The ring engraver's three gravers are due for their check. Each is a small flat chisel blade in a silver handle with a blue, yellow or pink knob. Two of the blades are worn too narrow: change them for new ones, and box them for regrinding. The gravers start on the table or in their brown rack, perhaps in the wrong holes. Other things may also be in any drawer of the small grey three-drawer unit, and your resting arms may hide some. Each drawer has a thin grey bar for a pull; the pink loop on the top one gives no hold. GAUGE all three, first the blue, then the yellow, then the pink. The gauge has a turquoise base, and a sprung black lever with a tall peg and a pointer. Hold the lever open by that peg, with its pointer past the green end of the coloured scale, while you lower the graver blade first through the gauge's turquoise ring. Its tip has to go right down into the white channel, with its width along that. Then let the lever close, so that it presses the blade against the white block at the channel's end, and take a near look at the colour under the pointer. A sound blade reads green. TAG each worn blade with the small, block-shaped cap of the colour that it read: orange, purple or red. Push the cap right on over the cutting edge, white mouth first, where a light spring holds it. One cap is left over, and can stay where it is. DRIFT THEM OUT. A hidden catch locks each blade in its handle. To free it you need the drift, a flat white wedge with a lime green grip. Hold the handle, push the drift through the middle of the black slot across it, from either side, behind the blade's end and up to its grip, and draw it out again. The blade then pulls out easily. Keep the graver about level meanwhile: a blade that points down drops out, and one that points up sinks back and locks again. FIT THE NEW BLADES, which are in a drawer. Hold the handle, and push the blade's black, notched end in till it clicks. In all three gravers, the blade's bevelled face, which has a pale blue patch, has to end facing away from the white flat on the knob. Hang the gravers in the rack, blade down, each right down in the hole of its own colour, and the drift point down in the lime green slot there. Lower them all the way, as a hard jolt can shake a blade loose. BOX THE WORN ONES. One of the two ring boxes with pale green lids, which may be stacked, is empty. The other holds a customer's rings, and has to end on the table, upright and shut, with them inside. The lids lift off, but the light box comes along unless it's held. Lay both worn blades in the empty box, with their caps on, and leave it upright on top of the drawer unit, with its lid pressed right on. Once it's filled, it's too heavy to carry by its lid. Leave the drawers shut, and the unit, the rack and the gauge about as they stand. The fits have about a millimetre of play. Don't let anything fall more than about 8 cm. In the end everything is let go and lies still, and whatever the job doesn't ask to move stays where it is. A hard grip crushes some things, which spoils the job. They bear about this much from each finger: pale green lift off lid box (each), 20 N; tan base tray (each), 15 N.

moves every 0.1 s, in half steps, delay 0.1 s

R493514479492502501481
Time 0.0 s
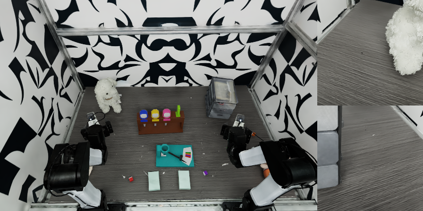C551 R603703378540534585591490461091 L422699380464530588593500537091

R485526461480502502481
R460532421471502505490
R441526391465502509500
R428518371465502509500
R432522359463504509500
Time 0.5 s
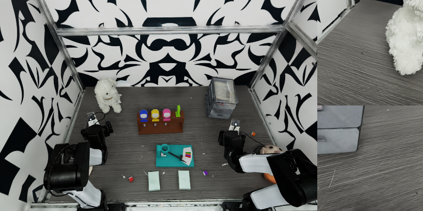C551 R593705368534545583594489468073 L422699380464530588593500537091

R438526355461504508500
R442522359459506507500
R438506371467508507500
R436494380471508508500
R436494380473508509500
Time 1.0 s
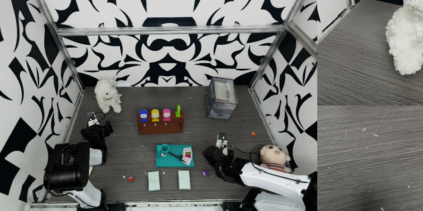C551 R571706343519564574598492482073 L422699380464530588593500537091

R438496381471508508500
R432498382469506507500
R424498383468504508500
R421498383468500508500
R420498382468498508500
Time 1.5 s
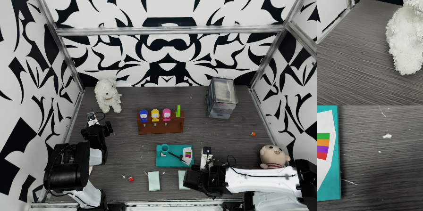C551 R549705321507578563600497491073 L422699380464530588593500537091

R425498391471498508500
R429498399474496505500
R451496426480498502500
R468494447486500499500
R489494471492502497500
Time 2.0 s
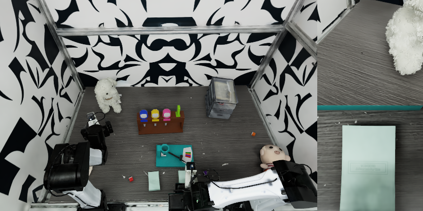C551 R531705301497587549600504499073 L422699380464530588593500537091

R498494483496502495500
R507494491499502494500
R509492495501502493500
R510492497502502494500
R510492500502502494500
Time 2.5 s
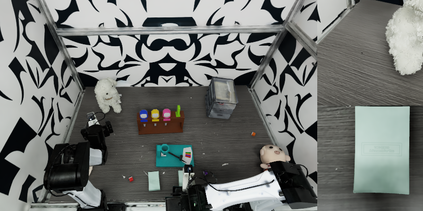C551 R529705298496589546600505499073 L422699380464530588593500537091

R510492500502500494500
R510492500502500494500
R508494499502500494500
R507496501
R506498502
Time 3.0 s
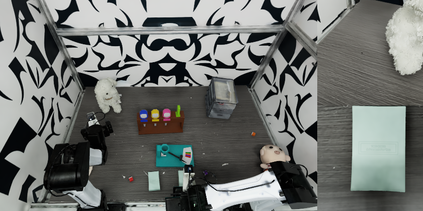C551 R529705298497589546600504499073 L422699380464530588593500537091

R503498502
hold
hold
hold
R492502514500498503500
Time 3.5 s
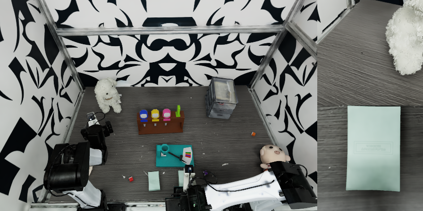C551 R530705298499589546600502499073 L422699380464530588593500537091

R487506523502496504500
R484516553502496507500
R486524580504496508500
R495536585504496511500
R499540573506494515500
R500536543506492515500
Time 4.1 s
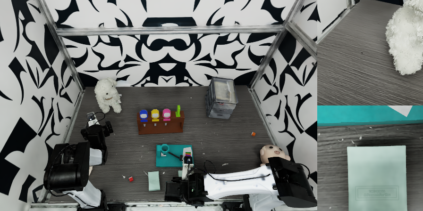C551 R530709309498588547600505495073 L422699380464530588593500537091

R499526524503492515500
R492512514503494512500
R493506509503496510500
R494500508502496507500
R498502506501496506500
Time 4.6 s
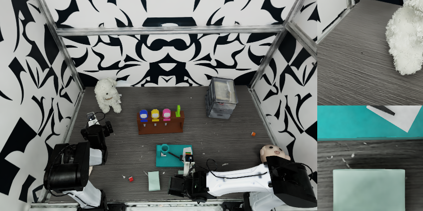C551 R531714313494588548600508498073 L422699380464531588593500537091

R502502504
R504502505
R504508505500498500500
R504514508500500497500
R502518507499500494500
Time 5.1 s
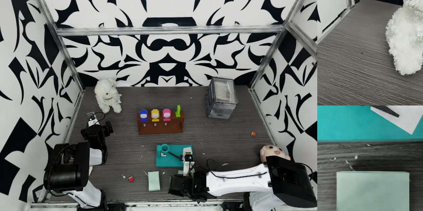C551 R531714313494587548600508498073 L422699380464531588593500537091

R502524507498500493500
R499526507499500492500
R497522508498502493500
R495514506498500496495
R491504505500500500495
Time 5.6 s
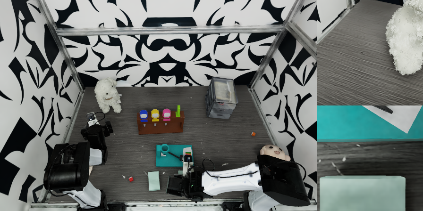C551 R532719314499588547600503497072 L422699380464531588593500537091

R489498504500500503495
R489498504500500503495
R489498504500500503495
R489498504500500503495
R492500504500500503495
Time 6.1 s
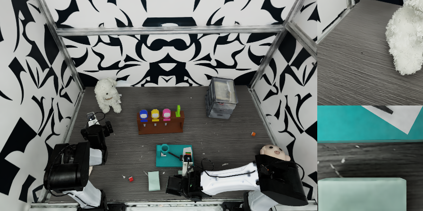C551 R532719314499588547600502497063 L422699380464531588593500537091

R495502504499500502495
R499502502500500500495
R500500500500498500495
R498500499500498500495
R498500499500500500495
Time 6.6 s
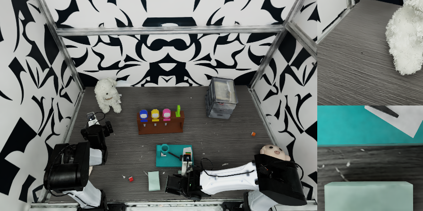C551 R531719315499588547600503497055 L422699380464531588593500537091

R500500500500500500495
R501500498500500500495
R501500498500500500495
R500500500500500500495
R500500500500500500495
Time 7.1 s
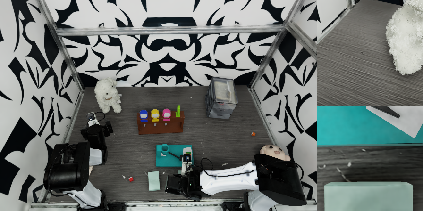C551 R531719315499588548600503497050 L422699380464531588593500537091

R500500500500500500508
hold
hold
R504496498500500497500 L511500489497500500479
R508492496 L523502480496500499479
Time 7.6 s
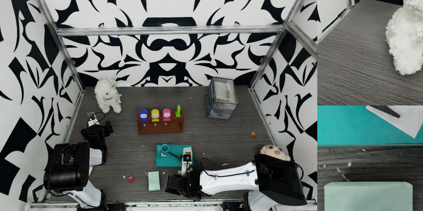C551 R531719315499588548600503497050 L422699380464531588593500537086

R511474489498500493500 L557496456494504501489
R512456484496500495500 L581486439494506501500
R515440484490500497500 L599478425497508500500
R522432482480500500500 L601476422497506500500
R544442499462504503500 L598482419494504501500
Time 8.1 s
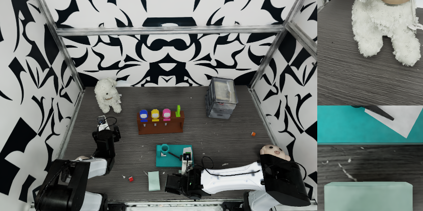C551 R531713313500589546600501498050 L440694371474530592596501527070

R563456516448506502500 L595486420493502502500
R580466534439510503500 L593486420495502504500
R578470533434510504500 L591486422496502505500
R556470536438508508500 L592480427499502502500
R538470539444506510500 L597468434504502498500
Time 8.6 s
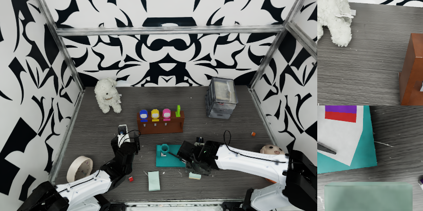C551 R544704324501598519598503481050 L468689356490529595600501510070

R503480548454502507500 L603474439508502493500
R480490555461502505500 L605492440508502493500
R462494559471500505500 L603516439505504496500
R457496558478500508500 L606522438505506496500
R473504535484500505500 L611520439506508495500
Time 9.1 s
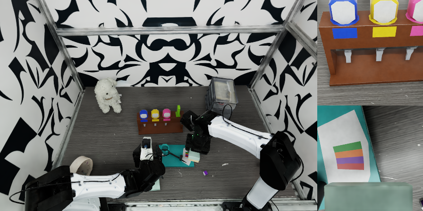C551 R542701341497600498596502473050 L495689341506528596600500494070

R488512516488502503500 L615520440506508495500
R498516493489500501500 L616520438505510496500
R501514486489500501500 L616520438505510496500
R501510488492500501500 L608520442506510499500
R501510488492500501500 L599520448507508501500
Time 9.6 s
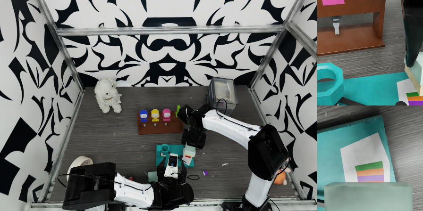C551 R539702346496600495596502473050 L522696327520528594598500479070

R503510490492500501500 L569516463506504502500
R503508490492500501500 L548510474506502502500
R503508490492500501500 L523502490
R501508488492500501500 L510500497506496502500
R501506488494500501500 L502498501506494502500
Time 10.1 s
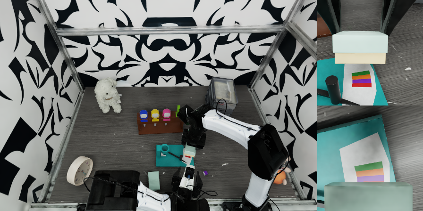C551 R539702346496600494596502473050 L537700319528527592596500471070

R503504490 L500496503506494502500
R505504491 L499494504504494501500
R505502494 L498494506504494501500
R504502495 L496496505503494502500
L496496505503494502500
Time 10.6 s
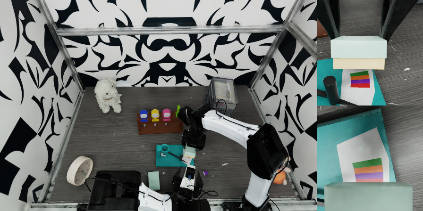C551 R540703345496600492596502473050 L537700319527527592596499472070

L495498504503496502500
L493502502
L494504501
L494504501
L497504500
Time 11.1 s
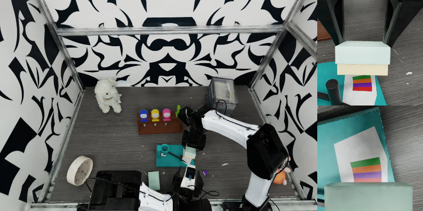C551 R540703345496600491596502473050 L537699319525525593597500474070

hold
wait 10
L507500511503502500500
L516498522501506498500
L518502539503510500500
L519504558503512500500
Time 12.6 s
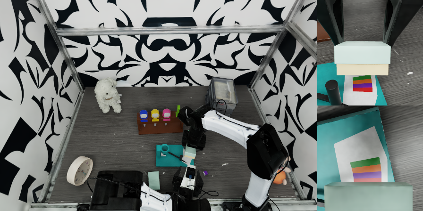C551 R540704345496600491596501473050 L537700320526525593596501473070

L513510555502510501500
L511510544500510503500
L514502524500508500500
L517498514500508497500
L515496507500506497500
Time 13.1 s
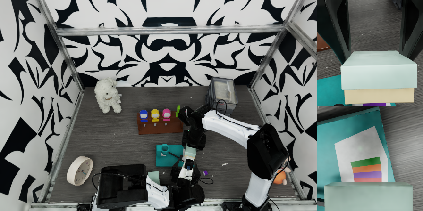C551 R540703345496600491596502473050 L536703329526524593596505472070

L514498505498506496500
L511496506
L509496505
L510500510498502499500
L511500516
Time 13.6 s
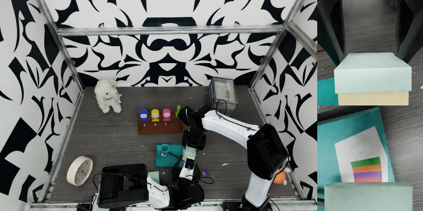C551 R540703345496600492596502473050 L537703330527524593596504471070

L511502519500498497500
L515500519
L518494519499498494500
L521490522501496493500
L523488523501496493500
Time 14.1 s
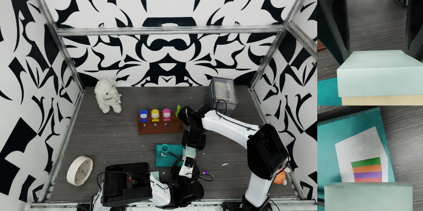C551 R540703345496600492596502473050 L537705333525525594596506473070

L521492522499496494500
L516492515499498494495
L513490510499500494495
L512492504499500494495
L512492504498500496495
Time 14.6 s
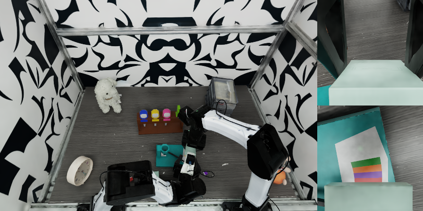C551 R540703345496600492596502473050 L538705335523524594597505475065

L512492504498500496495
L512490504498500496495
L510492503499502494495
L505496504500502497495
L503498502500500497495
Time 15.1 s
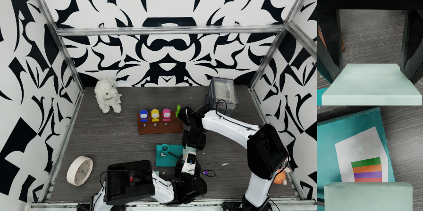C551 R540703345496600492596502473050 L539704335523525594597504475056

L503496500501500498495
L503496500501500498495
L503496500501500498495
L503498500501500498495
L501498498501500498495
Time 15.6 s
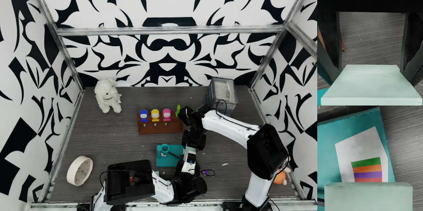C551 R540703345496600492596502473050 L539704336524525594597503475048

L501498498500500500495
L500500500500500500495
L500500500500500500495
L500500500500500500508
L500500500
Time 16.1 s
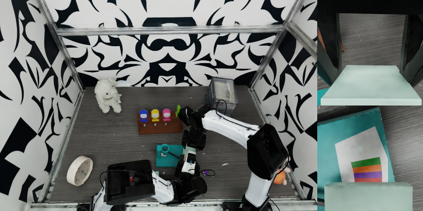C551 R540703345496600492596502473050 L539704336524525594597503475046

hold
R502496501
R503492502
R504488505
R504484508
R504480511
R503478512
R503476512
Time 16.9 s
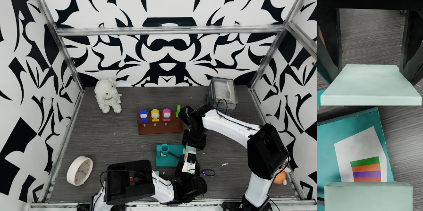C551 R540702345495599491596502472050 L540704336524524594597502475046

R503478512
R503478512
R503478512
R503478512
R503478512
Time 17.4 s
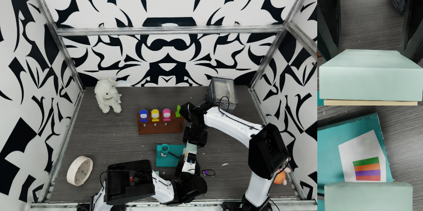C551 R541699347495600492596503472050 L540704336524524594597502475046

R505480514
R505482514
R505484514
R502488514
R501494511
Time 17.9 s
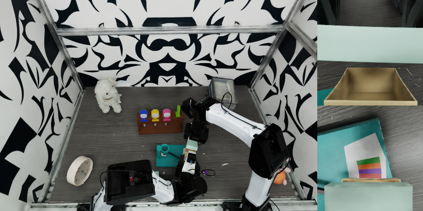C551 R541695349494600493596504472050 L539704336524524594597502475046

R501500508
R502510504495498496500
R502512504495498496500
R501512506
R501512506
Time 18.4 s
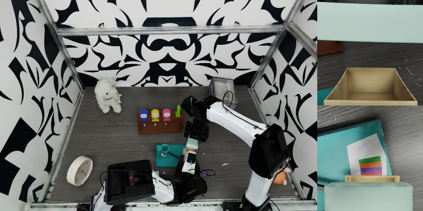C551 R541693350493600493596504472050 L539704336524524594597503475046

R499508504
R499502504
hold
hold
hold
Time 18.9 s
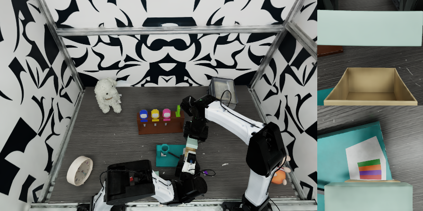C551 R541694351495600492596503473050 L539704336524524594597503475046

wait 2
R517498498500508500500 L513500500499506502500
R532496497500514500500 L526500500498510503500
R576488493498530499500 L557496501496518505500
R613478484498542499500 L588490505494526505500
R640464480503554500500 L611480508493530502500
R647458477504556501500 L617476510493534502500
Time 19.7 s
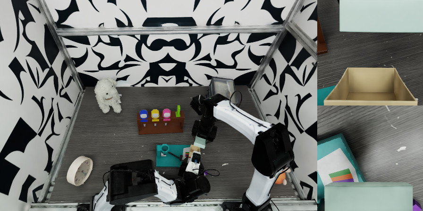C551 R554694351495599490591501459050 L546704336530527592595504468046

R646462475503556500500 L615480508494534505500
R645470473498556499500 L615484508494534505500
R643474472497556500500 L615492508494534505500
R642474471497554500500 L615500508494536505500
R629474471497550500500 L613512507494536505500
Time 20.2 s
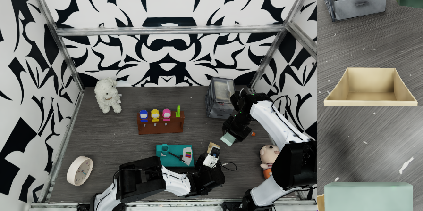C551 R586686351492600495566502425050 L567701338545530584588503452046

R616476474500544500500 L612522506494536505500
R583478481500532500500 L612526503495534504500
R560476491506522499500 L612526503493534502500
R532480497506510499500 L608520505494532501500
R515488497504504498500 L602512509497530498500
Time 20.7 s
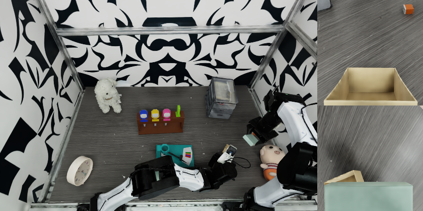C551 R608683348490599497542501409050 L587708340558536573578504437046

R505490496 L577508509498522496500
R502492497 L555508507500516497500
R501492498 L533510503500510497500
R501492498 L524506501501508496500
R501492498 L517504498501506493500
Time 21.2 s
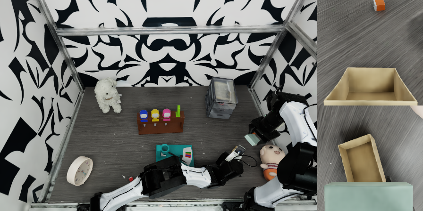C551 R609683348490599497541501409050 L597713341564538567572503430046

R501494498 L514500495502506491500
R501494498 L510506490501506493500
R501494498 L507512488502506494500
R501494498 L504518485501506496500
R501494498 L502526484500506497500
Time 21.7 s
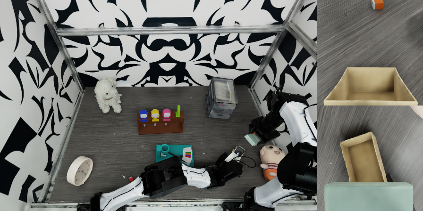C551 R609683348490599497541502409050 L598714341565536567571502430046

L501528486
L501532486
L501530488
L500530490499504504500
L499530489498504506500
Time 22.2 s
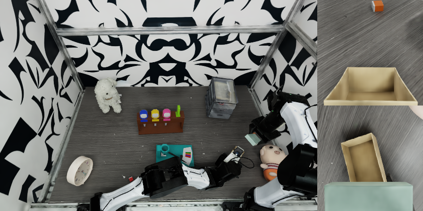C551 R609682348491600499541502409050 L597714341566534567572500430046

L499530489498504506500
L499530489498504506514
L500530490498504506500
L500524490499504504496
L505504491500504500495
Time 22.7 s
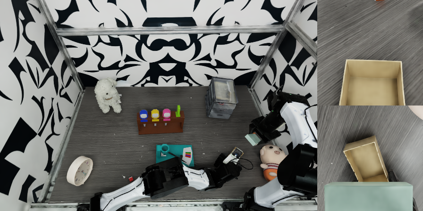C551 R609682348491600499541502409050 L596719340565537567571502430056

L509484495501504496514
L510476500502502494517
L504472498502500494507
L498468496502500494500
L484456482502498494500
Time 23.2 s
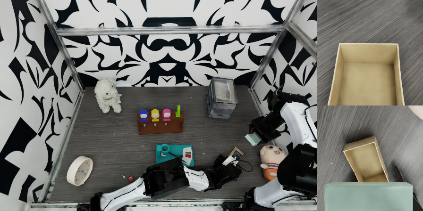C551 R609682348491600499541502409050 L596721339565538566570503429067

L472442471502498494500
L462430461502498494500
L461418459502496491500
L469412471501496488500
L476412482503494487500
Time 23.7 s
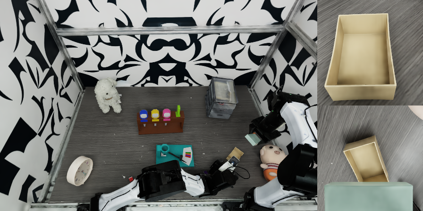C551 R609682348491600499541502409050 L589720330565541564568506427067

L488424496502494484500
L493442502503492487500
L497452508501492488500
L498456509501492488500
L499456507501494488500
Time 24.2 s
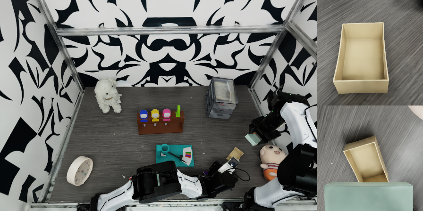C551 R609682348491600499541502409050 L587715328566540564568505427067

L499456507501494488500
L501458506500494490500
L502464504500496490500
L502480504499498494500
L502496501
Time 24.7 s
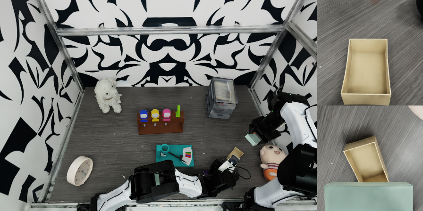C551 R609682348491600499541502409050 L587709329566536566570502429067

L500506500
L500508500
L500508500
L500508500
L500508500
L500508500
L500506500
L500506500
L501506498
L501504498
L501504498
